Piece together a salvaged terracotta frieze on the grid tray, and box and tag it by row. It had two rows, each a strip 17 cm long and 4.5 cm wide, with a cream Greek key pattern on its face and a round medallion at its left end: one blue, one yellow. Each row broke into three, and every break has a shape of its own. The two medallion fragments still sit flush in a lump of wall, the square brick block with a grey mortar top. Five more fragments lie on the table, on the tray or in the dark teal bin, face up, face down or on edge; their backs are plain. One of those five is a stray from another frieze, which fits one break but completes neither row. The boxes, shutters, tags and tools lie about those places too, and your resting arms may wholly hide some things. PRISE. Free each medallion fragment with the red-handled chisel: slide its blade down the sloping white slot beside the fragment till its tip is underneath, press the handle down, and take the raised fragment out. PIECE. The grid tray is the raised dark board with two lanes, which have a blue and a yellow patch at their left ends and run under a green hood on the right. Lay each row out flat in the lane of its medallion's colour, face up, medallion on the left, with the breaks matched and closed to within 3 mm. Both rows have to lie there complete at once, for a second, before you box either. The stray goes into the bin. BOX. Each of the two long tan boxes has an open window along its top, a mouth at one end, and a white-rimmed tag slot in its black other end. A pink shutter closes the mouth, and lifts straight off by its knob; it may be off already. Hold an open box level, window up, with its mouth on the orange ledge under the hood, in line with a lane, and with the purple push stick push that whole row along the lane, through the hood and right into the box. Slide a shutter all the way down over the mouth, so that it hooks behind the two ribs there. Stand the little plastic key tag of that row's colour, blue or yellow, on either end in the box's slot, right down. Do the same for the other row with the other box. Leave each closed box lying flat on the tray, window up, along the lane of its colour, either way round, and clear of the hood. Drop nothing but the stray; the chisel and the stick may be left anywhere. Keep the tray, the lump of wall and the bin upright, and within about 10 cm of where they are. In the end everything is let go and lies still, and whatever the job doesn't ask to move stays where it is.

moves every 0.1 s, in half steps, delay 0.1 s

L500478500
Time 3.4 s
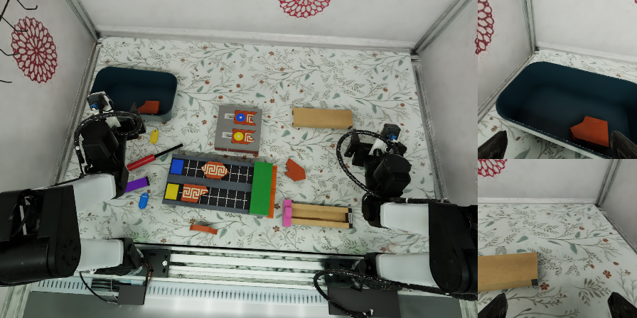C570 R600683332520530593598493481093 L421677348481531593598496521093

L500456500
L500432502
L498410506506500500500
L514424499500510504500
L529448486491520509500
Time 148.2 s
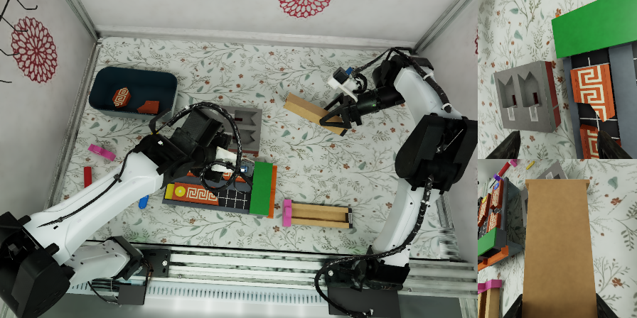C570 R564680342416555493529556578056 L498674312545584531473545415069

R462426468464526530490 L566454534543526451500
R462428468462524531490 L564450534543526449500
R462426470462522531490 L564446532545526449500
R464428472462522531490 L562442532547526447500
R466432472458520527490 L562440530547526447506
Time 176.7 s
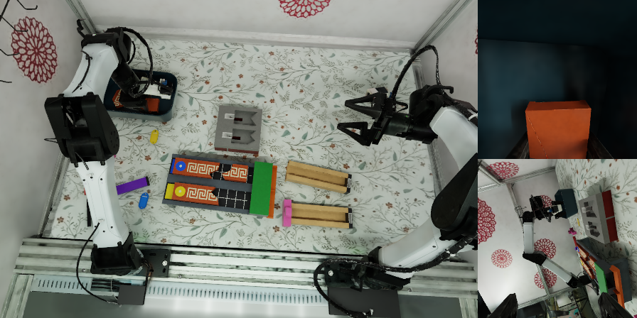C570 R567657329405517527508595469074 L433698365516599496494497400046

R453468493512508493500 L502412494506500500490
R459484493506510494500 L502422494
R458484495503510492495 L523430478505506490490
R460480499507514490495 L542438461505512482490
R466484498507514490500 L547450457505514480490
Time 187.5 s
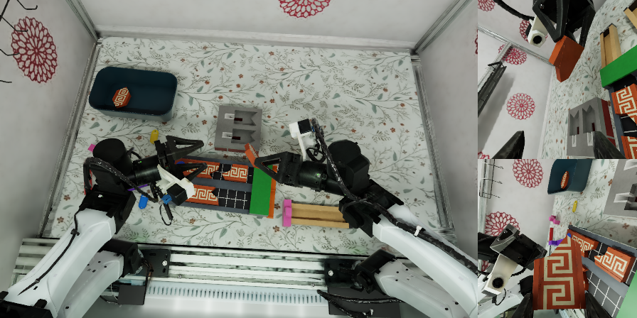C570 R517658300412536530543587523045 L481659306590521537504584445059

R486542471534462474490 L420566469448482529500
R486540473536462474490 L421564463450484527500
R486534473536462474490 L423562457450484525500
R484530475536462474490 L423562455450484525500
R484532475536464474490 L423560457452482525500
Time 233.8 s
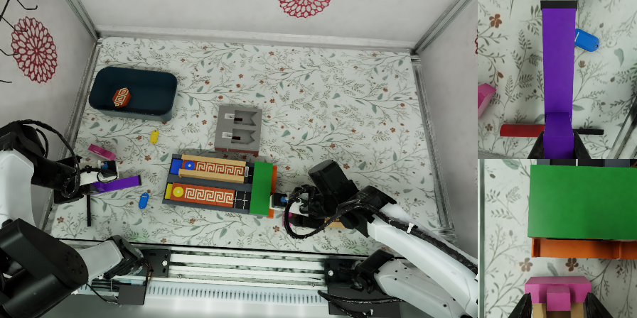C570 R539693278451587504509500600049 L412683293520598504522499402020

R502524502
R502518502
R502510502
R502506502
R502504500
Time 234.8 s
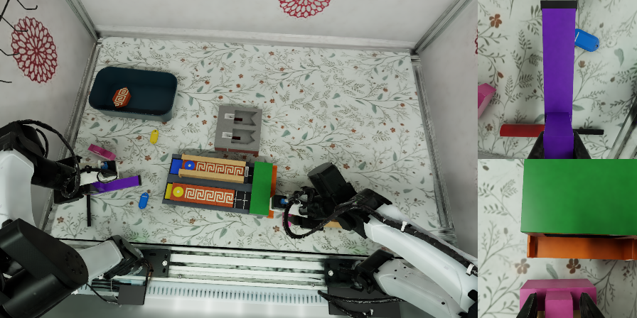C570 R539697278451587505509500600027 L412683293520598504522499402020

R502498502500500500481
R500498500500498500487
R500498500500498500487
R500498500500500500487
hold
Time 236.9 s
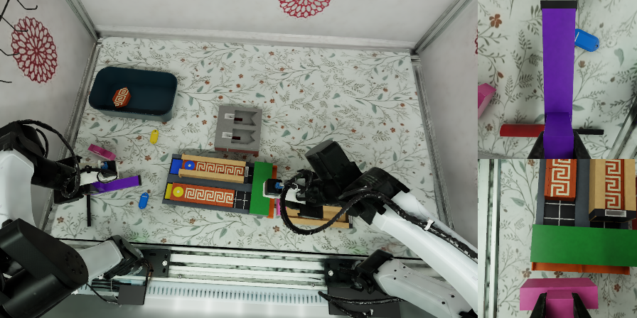C570 R529672285449586504506499600021 L412683293520598504522499402020

R450462531500508496490
R448470533500510494490
R442474538502510494490
R446476536502508496490
R442476538504508496490
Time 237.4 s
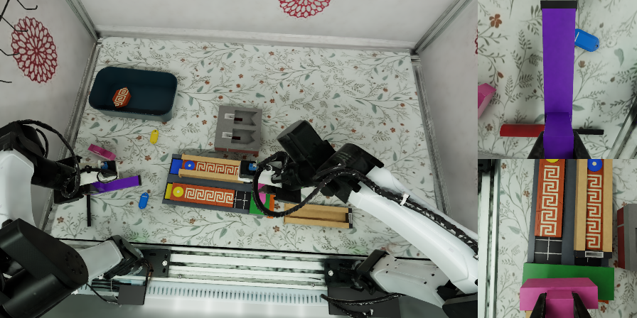C570 R517667290449586503506501600021 L412683293520598504522499402020

R438476540504508496490
R446478534504508498490
R442482534504508498490
R440484534504508496490
R450482529506508498490
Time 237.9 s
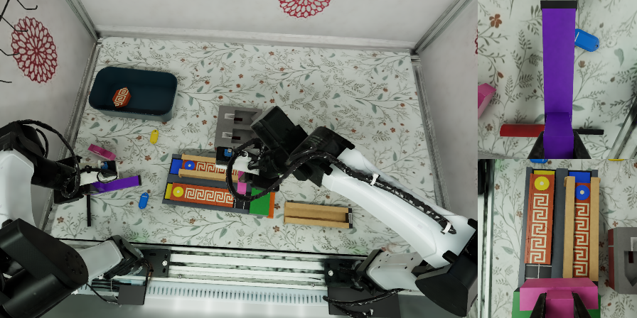C570 R505664297450586502507502600021 L412683293520598504522499402020

R446484530506508498490
R446486530506508498490
R428482537506508498490
R424486535506508498490
R432492528504508496490
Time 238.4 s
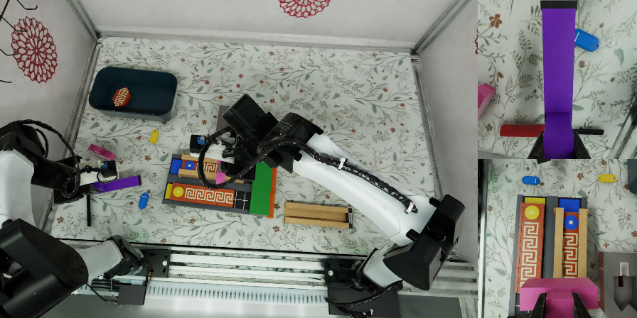C570 R491662302449586504508500600021 L412683293520598504522499402020

R438494526504508496490
R441500524504508496490
R443504522504508498490
R447510519504508496490
R449512517504508498490
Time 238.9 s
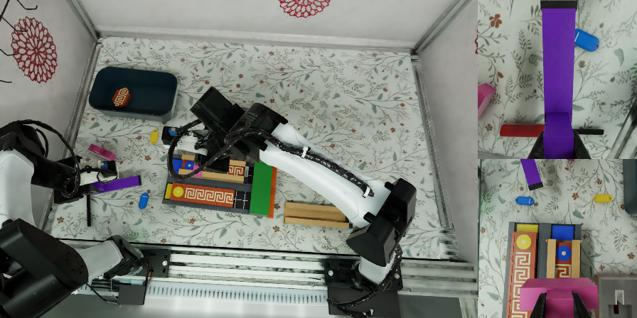C570 R480663306449586504508501600021 L412683293520598504522499402020

R453512517504508498490
R457514515504508498490
R461512515506508498490
R467512514506508498490
R475508510506508498490
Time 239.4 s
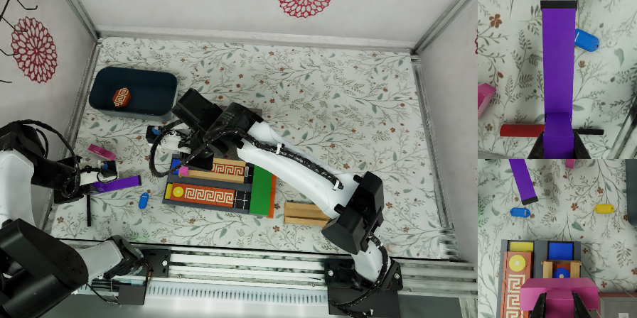C570 R471668308450587504509501600021 L412683293520598504522499402020

R481506509506506500490
R483504511506506500490
R481506511506506500490
R481504511506506500490
R481506509506506500490
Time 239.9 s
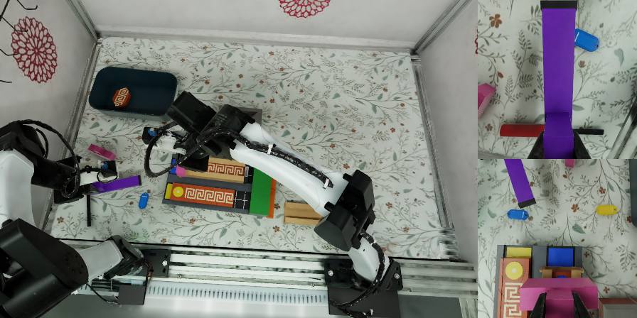C570 R469670308451587503510502599021 L412683293520598504522499402020

R481504509508506501490
R483502511508506501490
R483500511508506501490
R485500511508506501490
R487500511508504501490
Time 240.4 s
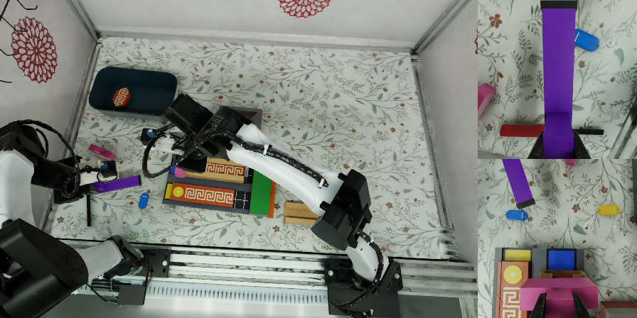C570 R468672308451587503510502599021 L412683293520598504522499402020

R487496511508504501490
R487496511508504501490
R487496511508504501490
R487496509506504502490
R491492509506504504490
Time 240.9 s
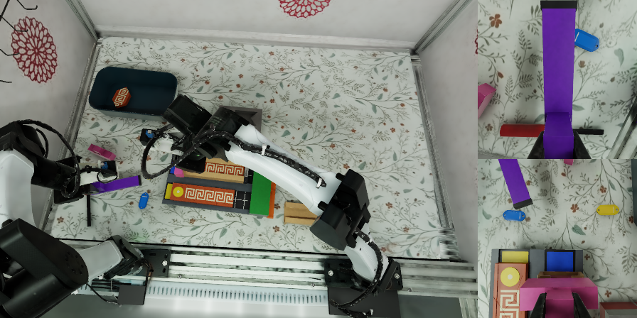C570 R467672309452587505511500599021 L412683293520598504522499402020

R494492506
R498494504
R502496500
R504498498
R504498496
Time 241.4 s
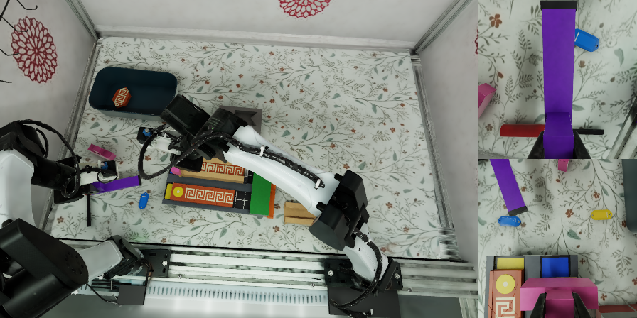C570 R466672310450587508513498599021 L412683293520598504522499402020

R504500496
R504498496
R504498496
R502494498
R502494498
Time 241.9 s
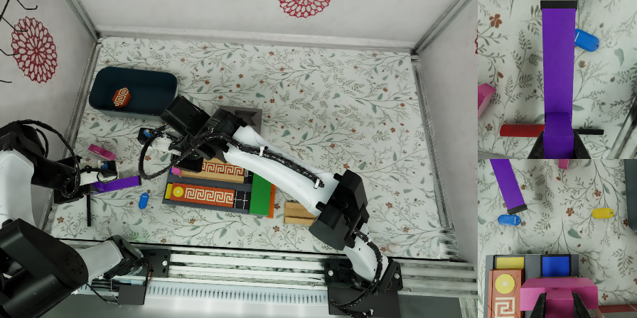C570 R466673310451587507513499599021 L412683293520598504522499402020

R500490498
R500490498
R500490500
R500490498
R500490498
R500492498
R500492498
R500496500
hold
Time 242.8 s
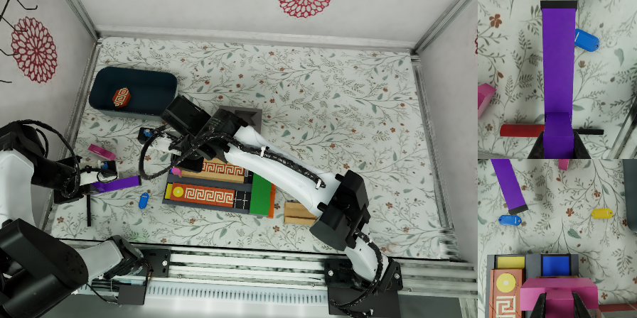C570 R466672310451587508513498599021 L412683293520598504522499402020

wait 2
R502508498
R504514498
R504518498
R502520498
R498512500
R496504502
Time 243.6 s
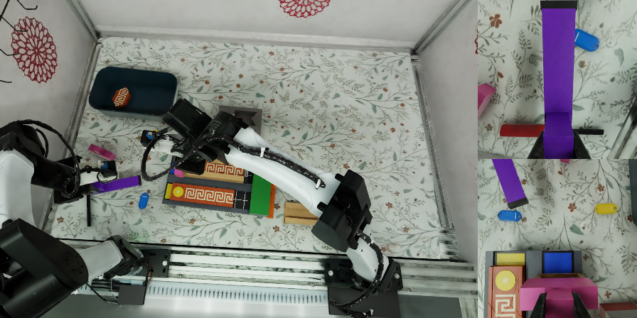C570 R468675309452588507513499599021 L412683293520598504522499402020

R494502502
R494504502
R496510502
R496514502
R496516502
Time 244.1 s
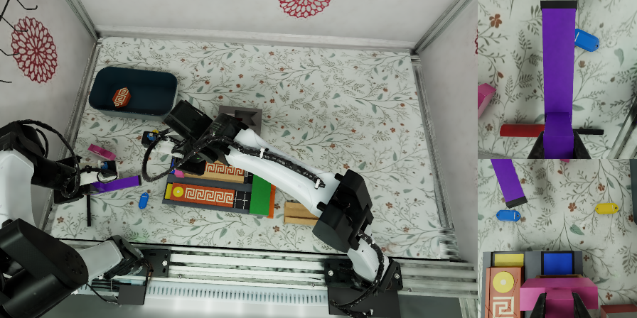C570 R467675309451587507513499599021 L412683293520598504522499402020

R496524502
R498528500
R498526500
R498522500
R498520500
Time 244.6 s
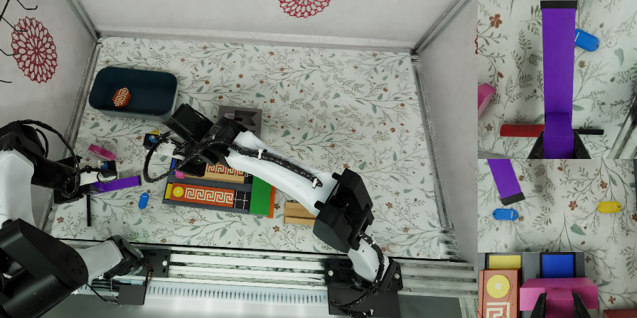C570 R467679309451587507513499599021 L412683293520598504522499402020

R498522500
R498520500
R498514500
R498508500
R498506500
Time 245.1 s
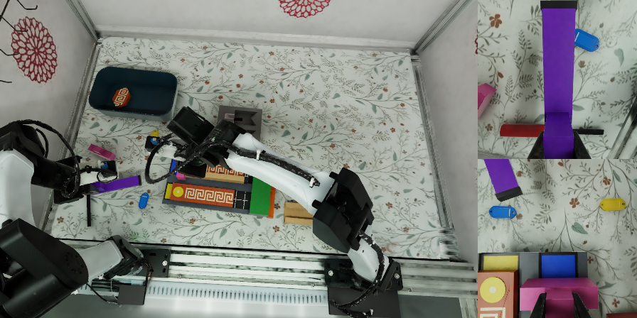C570 R467682309451587507513499599021 L412683293520598504522499402020

R498506500
R498506500
R498504500
R498506500
R500504500
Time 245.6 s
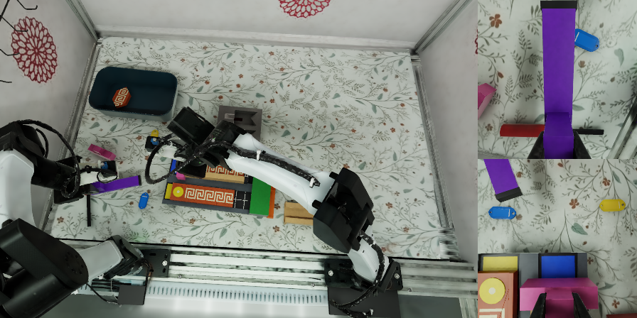C570 R467682309450587508513498599021 L412683293520598504522499402020

R498504500
R498504500
R500504500
R500504500
R500504500
R500504500
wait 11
R500504500498500498517
R500504500498500498517
R500502500498500498514
hold
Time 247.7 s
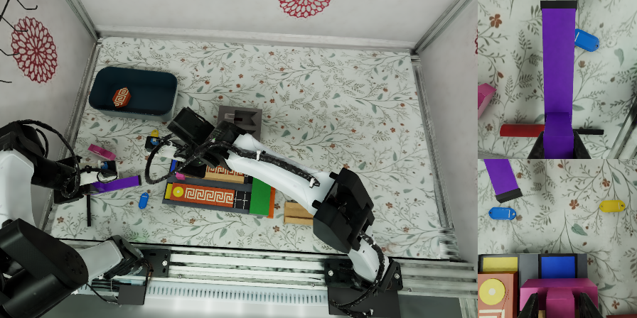C570 R467682309450586508512498599037 L412683293520598504522499402020

hold
hold
hold
hold
R500490500
R502478500
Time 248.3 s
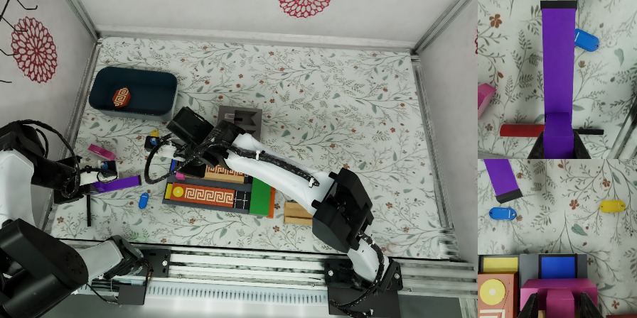C570 R467681309451587507512499599037 L412683293520598504522499402020

R502466500
R502460500
R528464500
R552466501498500496500
R580480493498500494509
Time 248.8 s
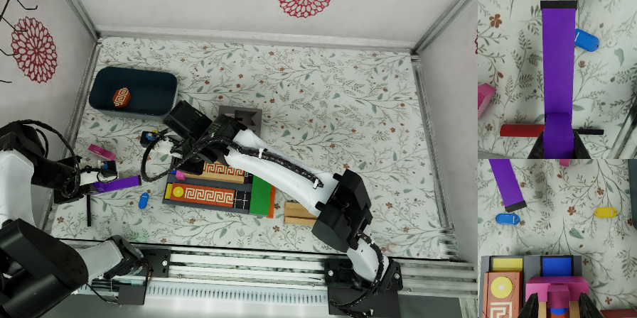C570 R467677309451587507512499599037 L412683293520598504522500402020

R600474496500500496509
R602466495504498500505
R592462496506496504506
R588470492508494503506
R578480491506494504500
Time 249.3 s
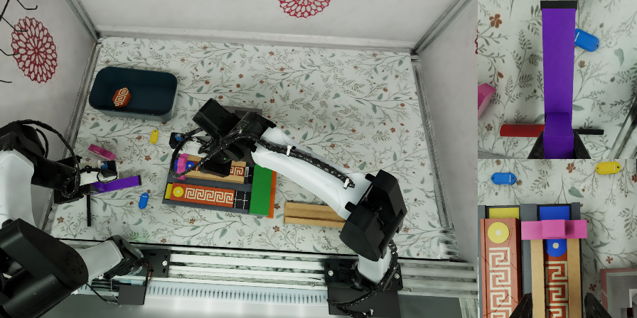C570 R487677307457590505514502599050 L412683293520598504522500402020

R579484489506494504505
R579486487506494504505
R573486487506494504500
R573486483506494504505
R577490481508494503505
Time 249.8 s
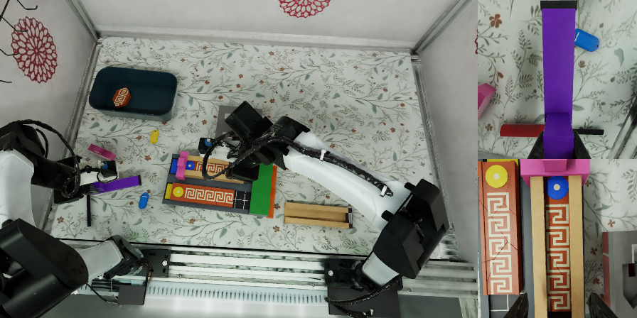C570 R502677305459591504514502599057 L412683293520598504522500402020

R567494482506494504500
R571496479506494504505
R571498477506494504505
R563502476504494502500
R566502474504494502505
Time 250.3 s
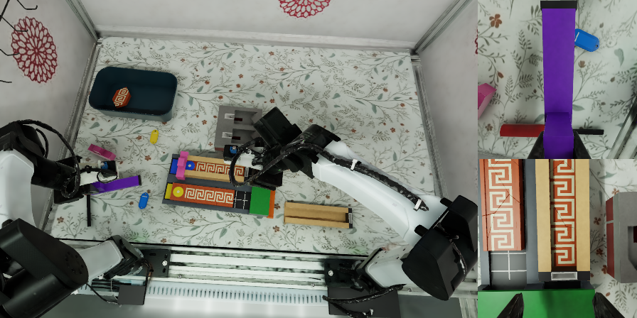C570 R517679301461592504514501599063 L412683293520598504522500402020

R568504472504494502505
R558506472502494500500
R560506472504494500500
R564510466502494500500
R577520457500494498507
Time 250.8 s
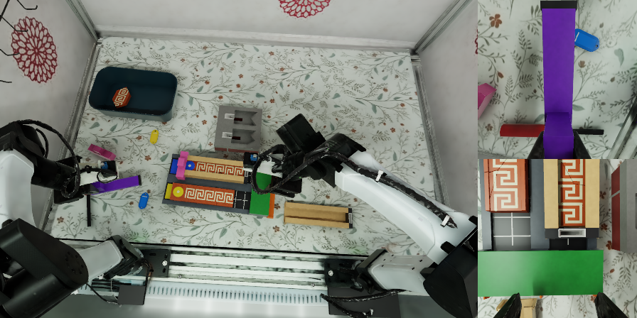C570 R527680298461592505513500599068 L412683293520598504522500402020

R579520457500494498507
R573520455500494498507
R571522451500492496500
R567524450498492496500
R563524450498492496500
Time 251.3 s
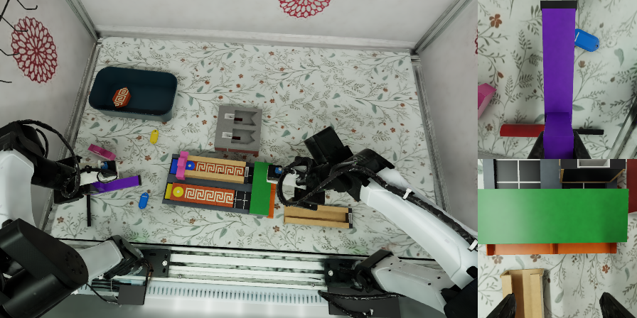C570 R542684291464593506513499599077 L412683293520598504522500402020

R559526452498494496500
R557526450496494496500
R553526452496494496500
R551526453496494496500
R547526453496494496500
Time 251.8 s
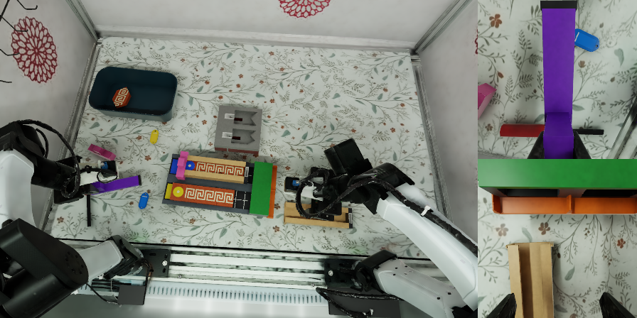C570 R551687286465594506512498599077 L412683293520598504522500402020

R543526453496494498500
R539526455496494498500
R533526458494494498500
R524520462494494498500
R518520467494494498500
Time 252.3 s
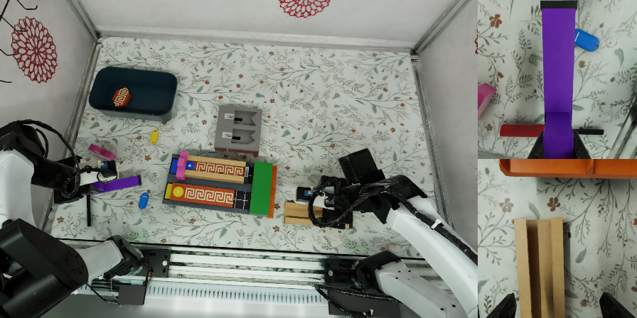C570 R558690281467594506511498599077 L412683293520598504522500402020

R518520467494496498500
R518524467494496498500
R516520471494498500500
R514520473
R514520473
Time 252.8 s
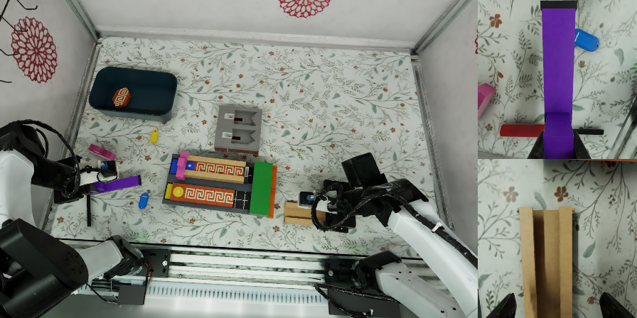C570 R560692280468594505511498599077 L412683293520598504522500402020

R512520473
R509516477
R505512482
R503510482
R503510482
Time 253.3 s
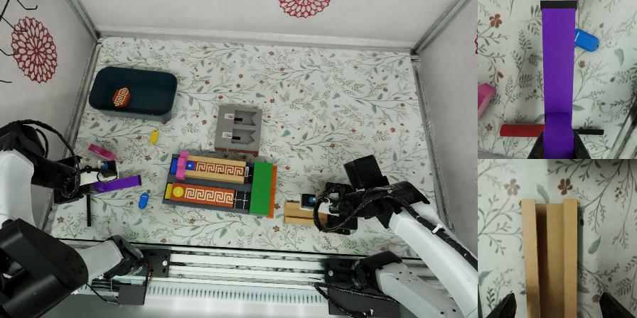C570 R561693279468595505511499599077 L412683293520598504522500402020

R505510482
R503508486
R501504490
R500502494
R502502496
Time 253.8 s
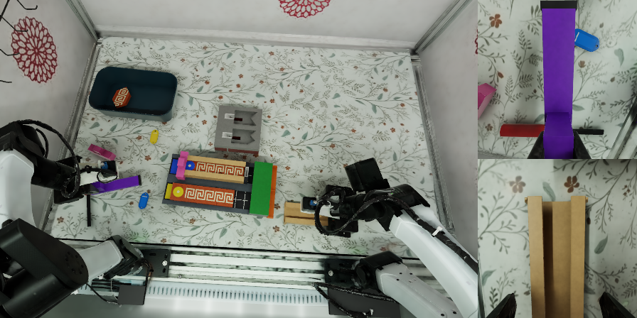C570 R562694277467594504510500600077 L412683293520598504522500402020

hold
hold
hold
hold
R502510500 L518496505500510500490
R502518500 L535494508500520500490
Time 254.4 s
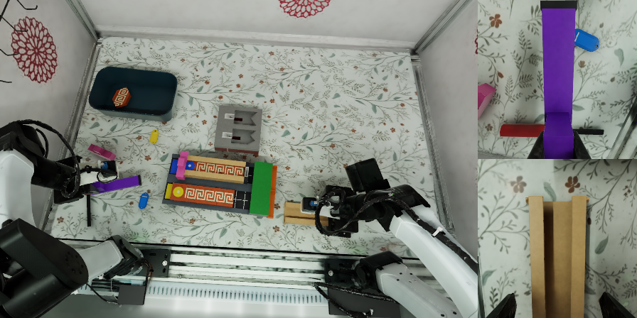C570 R562695277467594503510500600077 L412683293520598504521500402020

R502524500 L547492509500526500490
R500526504 L548490505500528500490
R501524510 L544490501500524500490
R501524512 L542490499500524498490
R501524512 L540492497498522498490
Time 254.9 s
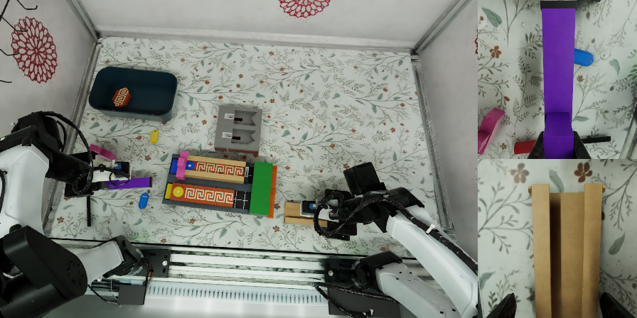C570 R563699275467595501510502599077 L420682295520598502506501400020

R499524512506500500500 L538492498498522498490
R499516510 L534494500498520498490
R499508512 L530496500500518498490
R499502512 L526500502500516500490
R499500510 L524504500502516500490
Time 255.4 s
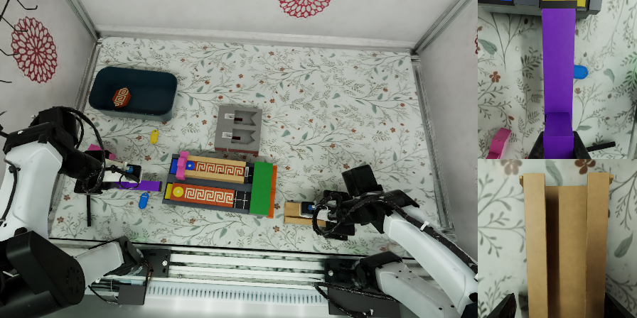C570 R563703276467594503510501600077 L427681296520598498492499400020

R500502506 L516504501500510500490
R500502506 L508504499
R500502504502500500482 L504504500
R502500504502500500482 L502504498
R502500502500500500470 L502504500
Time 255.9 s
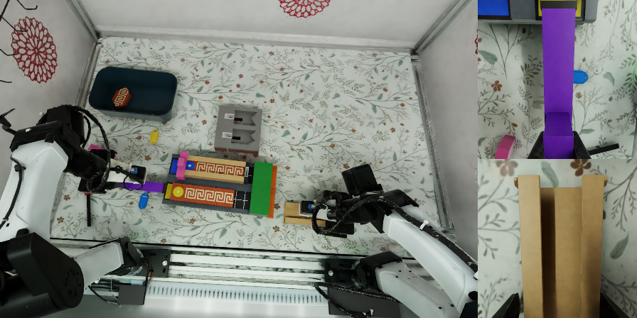C570 R563703276467594504510500600060 L429681296520598497488499401020

R504500500500500498480 L502504498
R504500500500500498485
R504500500500500498485
R504500500500500498485
hold
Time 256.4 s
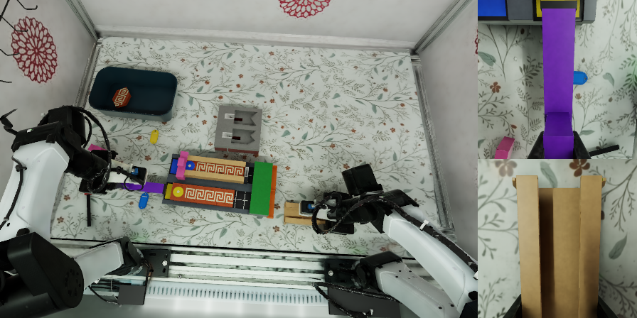C570 R563703276467594504510499600056 L429682296520598497488499401020

R502488500
R502476500
R502464502
R500454504
R491442511
R485440511
R481444509
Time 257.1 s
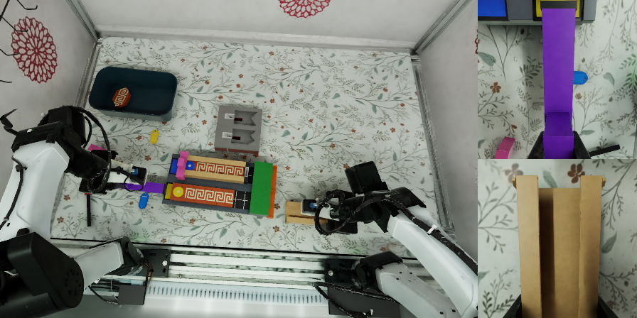C570 R563696277467594504509499600056 L429682296520598497488499401020

R478452507500504500490
R478462507500506500490
R481466509500508500490
R483468511500508502490
R483470513502506502490
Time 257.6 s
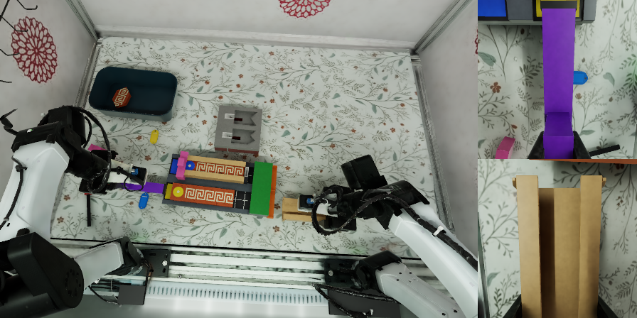C570 R559691278467594503510500600056 L429682296520598497488499401020

R483474513502506502490
R481474511
R483474513
R487478513
R491482511
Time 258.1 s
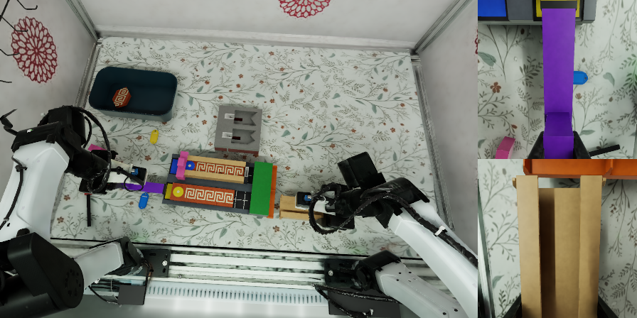C570 R557688278467594503511500599056 L429682296520598497488499401020

R493486509
R493486509
R493486510
R493486510
R495488508
